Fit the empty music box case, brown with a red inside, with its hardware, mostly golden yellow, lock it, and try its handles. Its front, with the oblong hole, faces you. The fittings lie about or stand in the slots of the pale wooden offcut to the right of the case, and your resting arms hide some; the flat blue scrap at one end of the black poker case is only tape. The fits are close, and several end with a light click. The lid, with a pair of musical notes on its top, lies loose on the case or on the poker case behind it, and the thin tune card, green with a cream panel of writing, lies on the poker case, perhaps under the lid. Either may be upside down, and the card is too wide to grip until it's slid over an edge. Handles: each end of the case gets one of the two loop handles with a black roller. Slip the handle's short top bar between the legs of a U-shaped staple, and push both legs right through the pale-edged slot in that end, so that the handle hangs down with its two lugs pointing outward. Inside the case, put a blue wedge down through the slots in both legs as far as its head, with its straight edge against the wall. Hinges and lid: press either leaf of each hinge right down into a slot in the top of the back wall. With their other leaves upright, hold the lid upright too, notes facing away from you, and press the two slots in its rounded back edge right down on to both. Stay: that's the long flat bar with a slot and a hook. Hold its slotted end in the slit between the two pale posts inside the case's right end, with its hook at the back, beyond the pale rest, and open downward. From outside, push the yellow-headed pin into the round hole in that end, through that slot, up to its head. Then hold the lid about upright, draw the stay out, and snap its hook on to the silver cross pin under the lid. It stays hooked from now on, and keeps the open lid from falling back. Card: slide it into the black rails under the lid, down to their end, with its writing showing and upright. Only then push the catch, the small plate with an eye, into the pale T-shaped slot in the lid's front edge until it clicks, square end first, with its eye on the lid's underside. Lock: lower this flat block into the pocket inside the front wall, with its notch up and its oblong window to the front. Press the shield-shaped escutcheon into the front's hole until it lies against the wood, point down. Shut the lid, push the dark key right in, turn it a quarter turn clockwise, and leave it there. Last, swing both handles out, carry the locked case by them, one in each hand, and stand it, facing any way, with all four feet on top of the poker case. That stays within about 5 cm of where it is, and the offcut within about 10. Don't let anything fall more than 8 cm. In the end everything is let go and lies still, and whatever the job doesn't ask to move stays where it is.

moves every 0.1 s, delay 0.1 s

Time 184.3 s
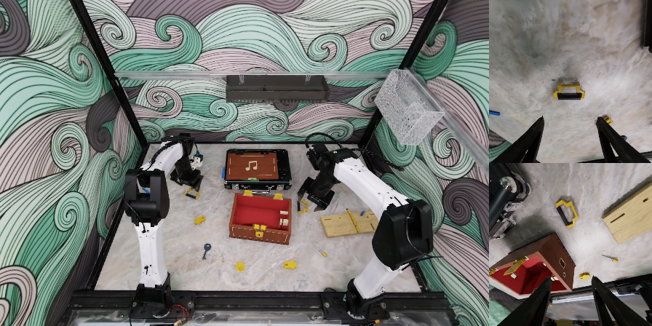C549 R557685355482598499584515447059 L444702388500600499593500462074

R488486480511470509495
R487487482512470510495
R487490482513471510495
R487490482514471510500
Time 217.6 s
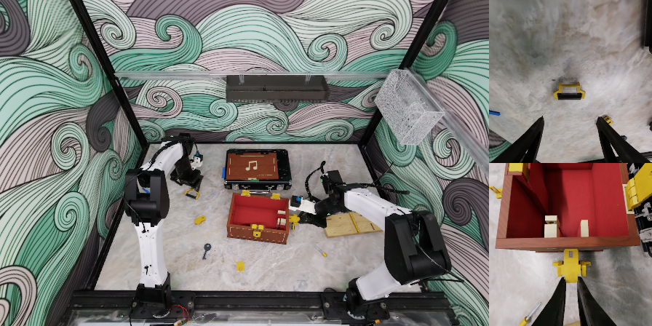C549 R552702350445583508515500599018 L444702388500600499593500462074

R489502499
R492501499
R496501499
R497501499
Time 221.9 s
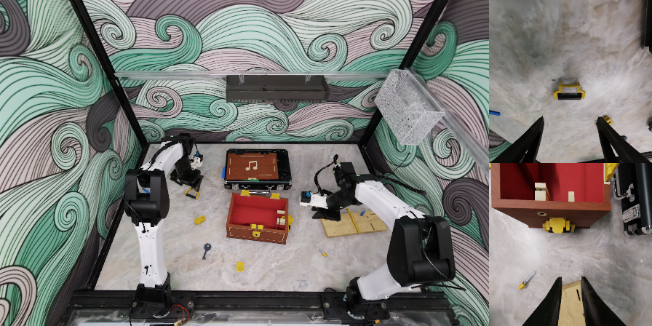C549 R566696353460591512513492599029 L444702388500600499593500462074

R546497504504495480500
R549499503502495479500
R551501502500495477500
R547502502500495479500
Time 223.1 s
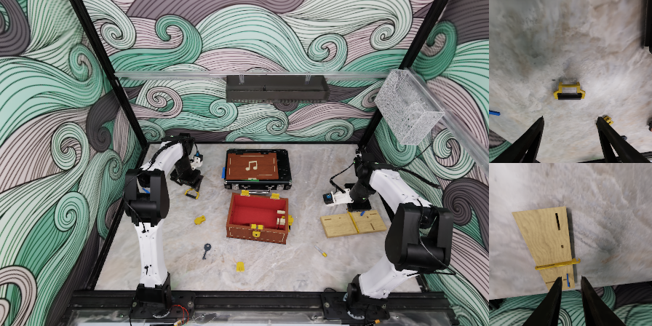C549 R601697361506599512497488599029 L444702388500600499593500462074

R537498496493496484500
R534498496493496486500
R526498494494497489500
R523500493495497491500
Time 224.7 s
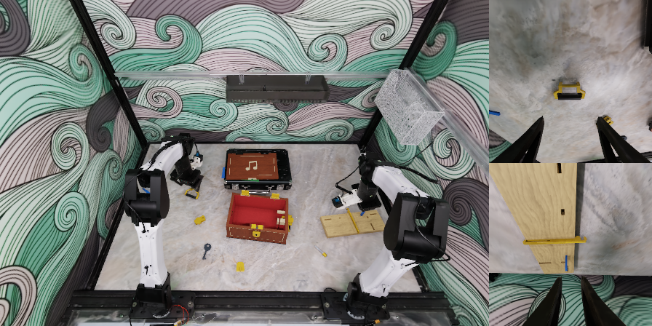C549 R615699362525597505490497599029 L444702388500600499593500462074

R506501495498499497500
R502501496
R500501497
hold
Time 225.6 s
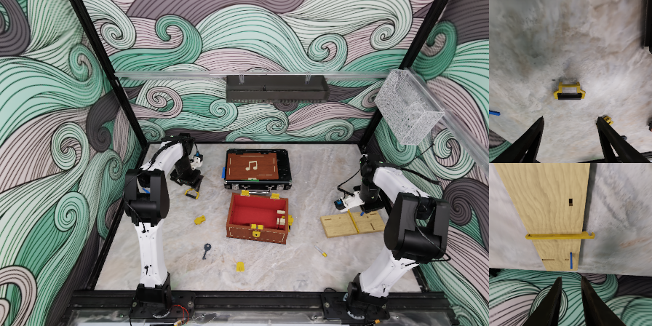C549 R617700360528596503489500599029 L444702388500600499593500462074

R499511503
R500510504
R500510504
R500510504
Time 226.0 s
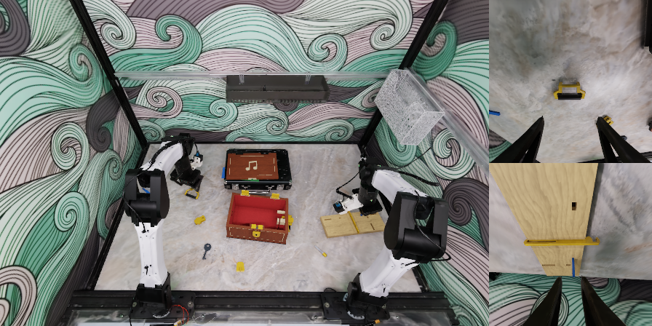C549 R617704359528596503489500599029 L444702388500600499593500462074

R500511504
R500509503
R500506503
R500503504
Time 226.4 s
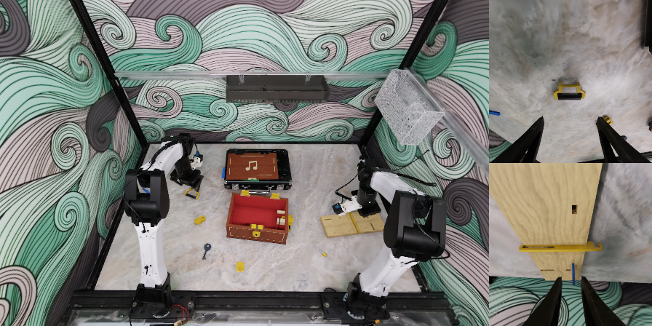C549 R617706359528596503489500599029 L444702388500600499593500462074

R500502503
R500502502
R500502502
hold
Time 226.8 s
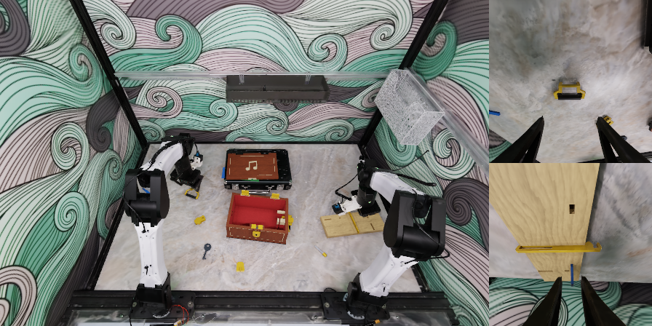C549 R617707360528596504489499599029 L444702388500600499593500462074

hold
hold
hold
R500500500500500500471
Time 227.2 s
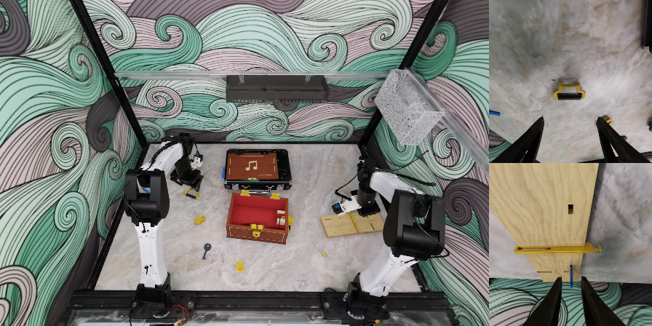C549 R617707360528596504489499599029 L444702388500600499593500462074

R500500500500500500471
R500500500500500500489
hold
hold
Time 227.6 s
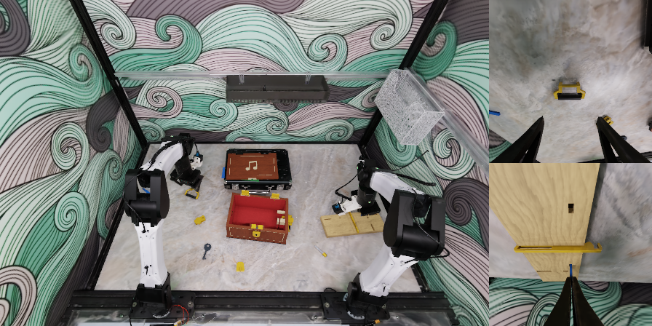C549 R617707360528596504489500599003 L444702388500600499593500462074

hold
R499491500
R499482500
R500474500
R500467500
R500472499
R500479499
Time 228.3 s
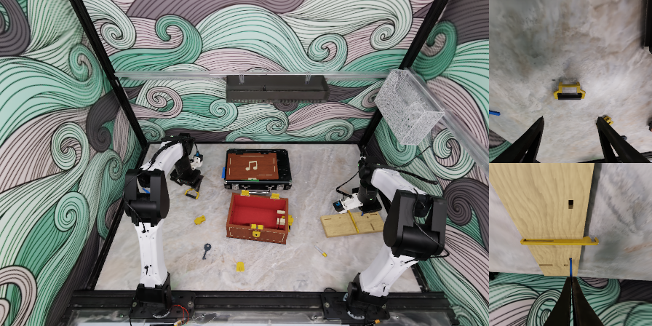C549 R617703361528596502489501599003 L444702388500600499593500462074

R499485498
R499487498
R500487499
R500487500
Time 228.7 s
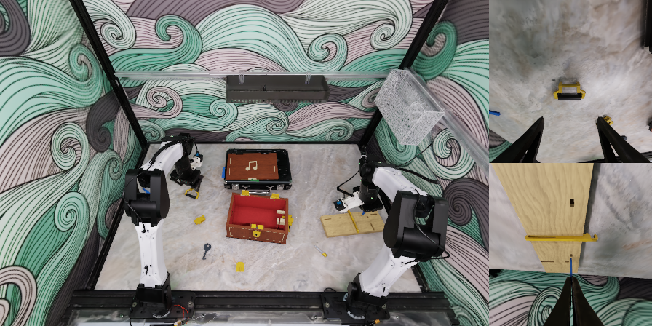C549 R617701360528596502489502599003 L444702388500600499593500462074

R500489501
R500492501
R500497500
hold
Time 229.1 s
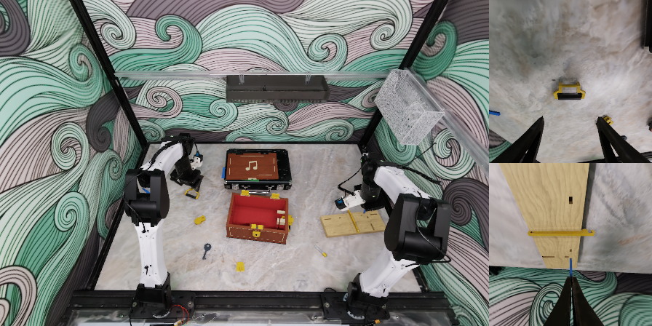C549 R617698360528596503489500599003 L444702388500600499593500462074

hold
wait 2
R487490500501502502498
R474479499503504504498
R462474497503505504498
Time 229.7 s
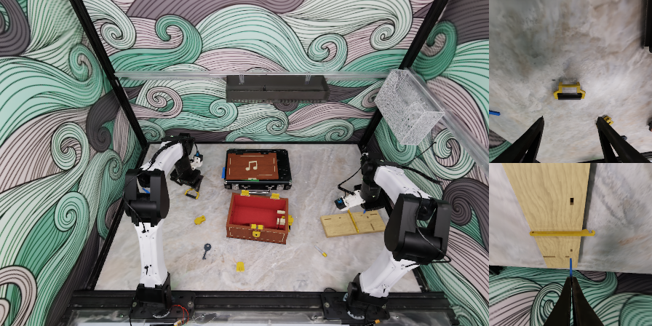C549 R616697360528596503489500599003 L444702388500600499593500462074

R456474494503505504498
R456480491501506504498
R471490491499506503498
R471491491499507503498
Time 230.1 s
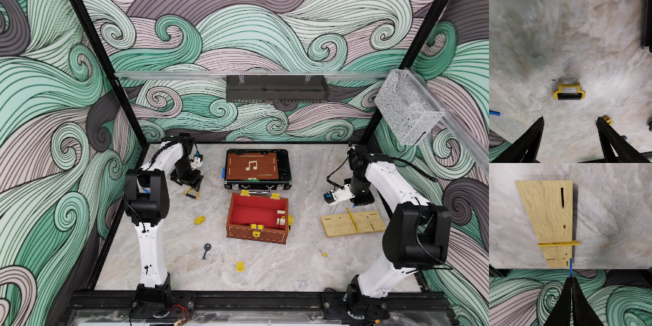C549 R602688361525597508490495599003 L444702388500600499593500462074

R468490492499507503498
R459486492500506503498
R469489494500505502498
R470491492500506502498
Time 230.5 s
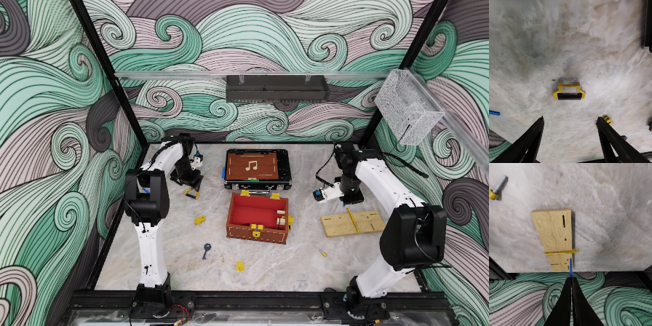C549 R592685360523597507493494600003 L444702388500600499593500462074

R468491492499507502498
R461488492500506502498
R470492494499505502498
R471496493498506502498
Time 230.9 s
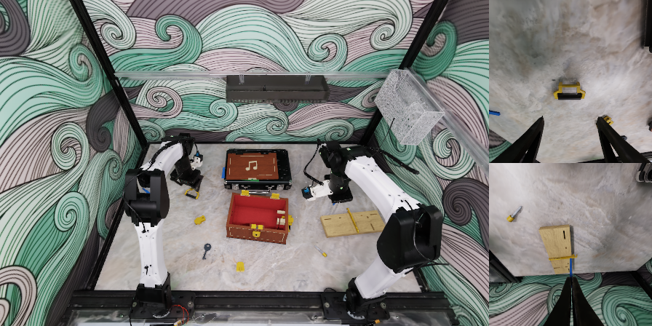C549 R580680359521597509495492600003 L444702388500600499593500462074

R468498492497507501498
R460497493497506501498
R468500495497505501498
R470501494496507501498
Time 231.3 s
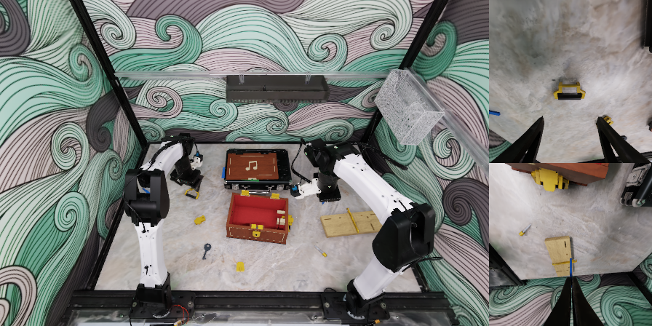C549 R569676357520598510497490599003 L444702388500600499593500462074

R468501493496507500498
R460500494497507500498
R468503494497505500498
R470504493498506501498
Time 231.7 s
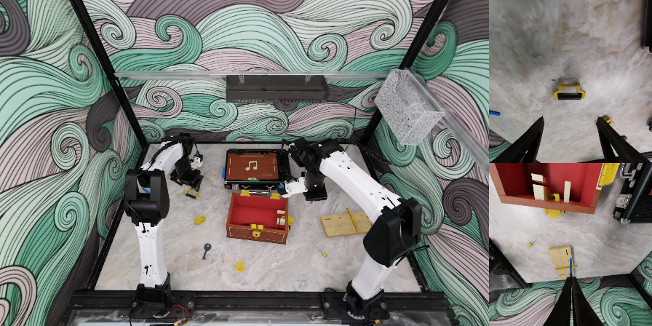C549 R558674357519598509500490600003 L444702388500600499593500462074

R468505494499507502498
R460504495500507503498
R467506496500506503498
R467511496499507502498
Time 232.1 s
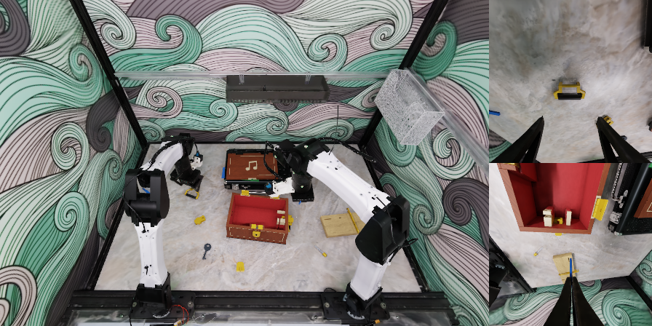C549 R547673355516598511503489599003 L444702388500600499593500462074

R466514497498508502498
R462516499499508502498
R467523497496507499498
R478526497494507497498
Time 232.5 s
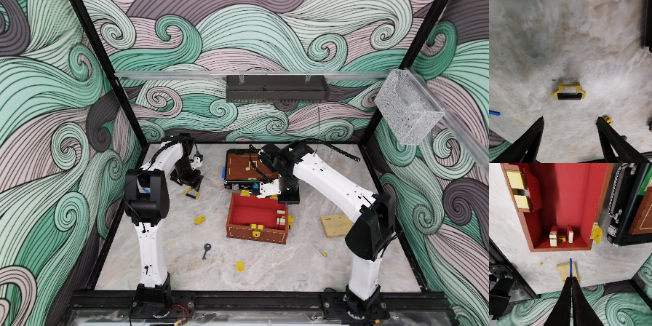C549 R537675354514598510507489599003 L444702388500600499593500462074

R487524499494507496498
R496522499494506495498
R501519498494504495498
R501515498495502497498
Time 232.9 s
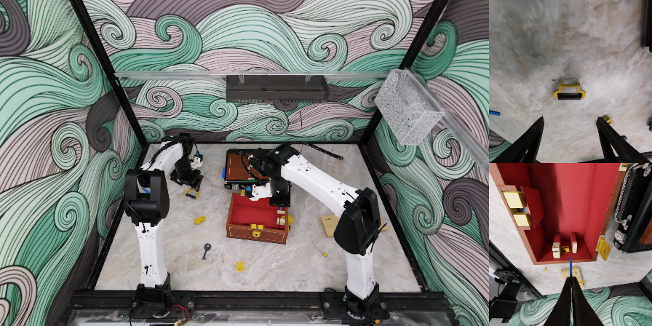C549 R533680354518598505512493599003 L444702388500600499593500462074

R502516498495502496498
R502516498495501496498
R503518498494501496498
R504519498494501495498
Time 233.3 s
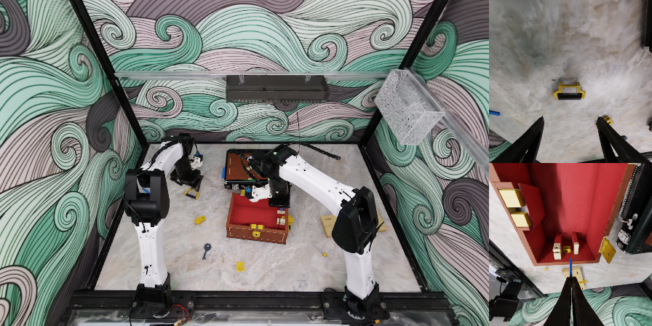C549 R533682354519598503513494599003 L444702388500600499593500462074

R505520497494501495498
R506520496493501494498
R506518496494501495498
R505516497495501495498
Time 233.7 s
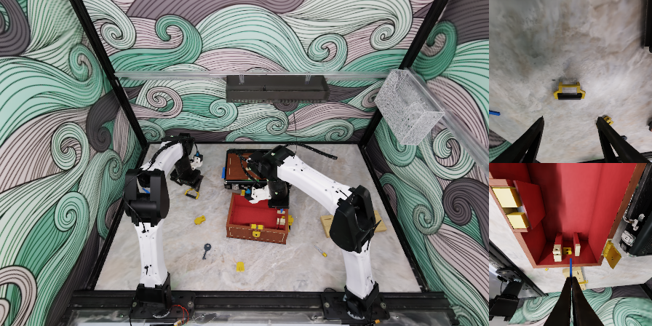C549 R534684353521598501513496599003 L444702388500600499593500462074

R505514497495501496498
R505513497496501496498
R505513497496501496498
R505513497496501496498
R504512498496501497498
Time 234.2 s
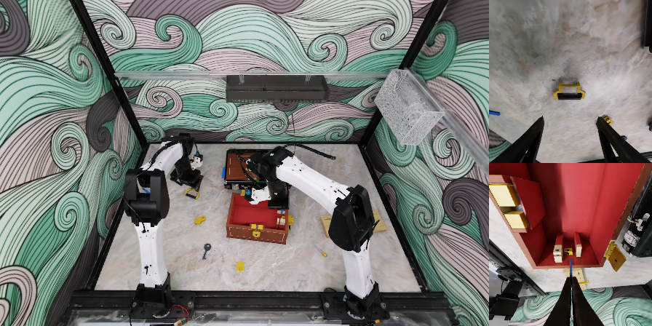C549 R534685353523597500512498599003 L444702388500600499593500462074

R503508499497501498498
R502503500
hold
hold
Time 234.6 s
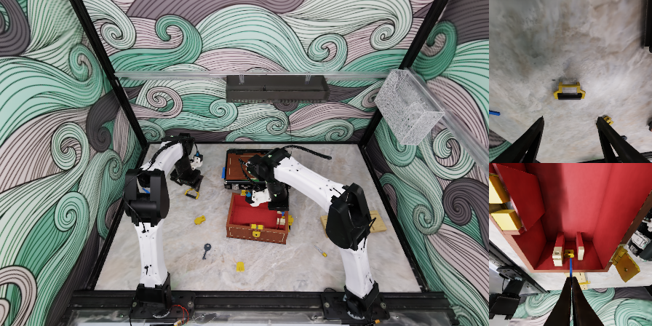C549 R535688353525597497513500599003 L444702388500600499593500462074

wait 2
R502499498
R503499497
R503501497
R501501499
R499499501503500502498
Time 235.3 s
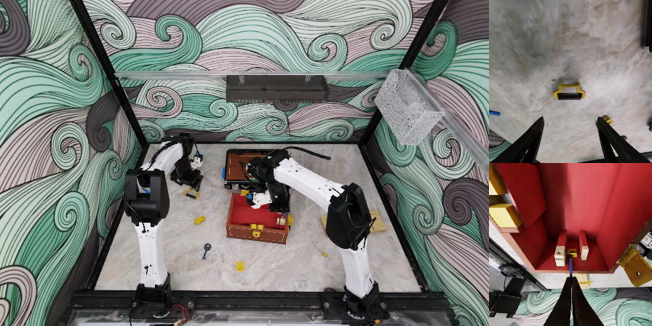C549 R536689351527596494513502599003 L444702388500600499593500462074

R499497503503500502498
R499495503504500502498
R499493503504500502498
R499493503504500502498
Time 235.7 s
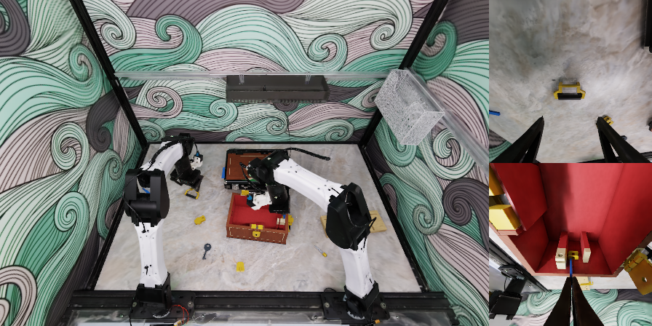C549 R536691351527596493514503599003 L444702388500600499593500462074

R499493503504500502498
R499493503503500502498
R499494503503500502498
R499497503
R499499502
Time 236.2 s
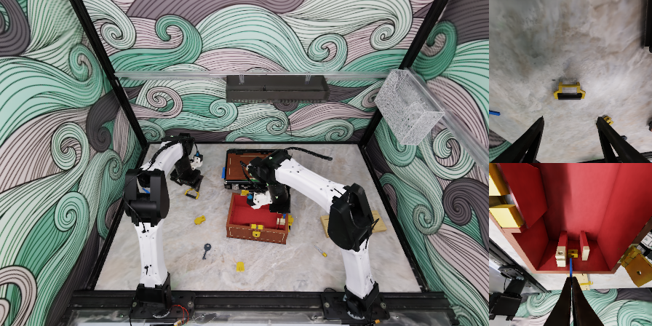C549 R536689351525597495514501599003 L444702388500600499593500462074

hold
hold
hold
hold
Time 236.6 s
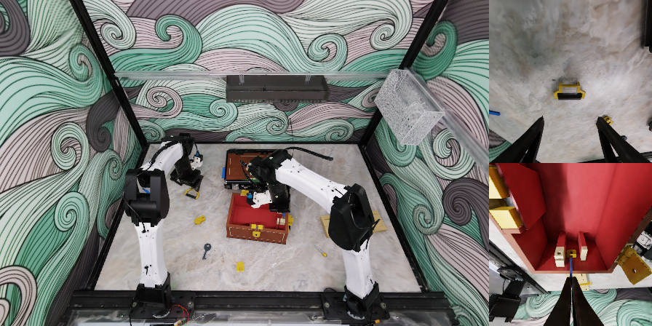C549 R536689352524597496514500599003 L444702388500600499593500462074

hold
R501498500
R501495501
R501497501
R501500501
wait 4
R500501500
R500502500
R500504500
R500506500
R500506500
R500506501
R499506501
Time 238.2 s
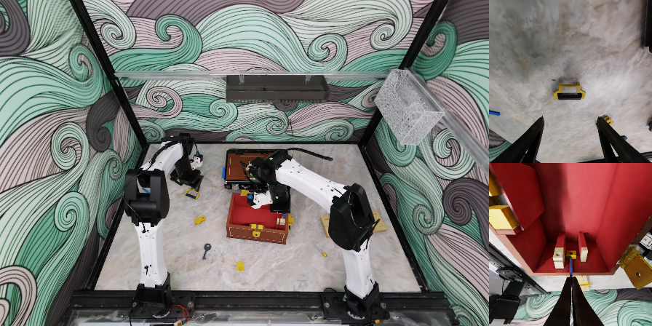C549 R536690352525597496514501599003 L444702388500600499593500462074

R499508501
R499506501
R500504500
R499502501
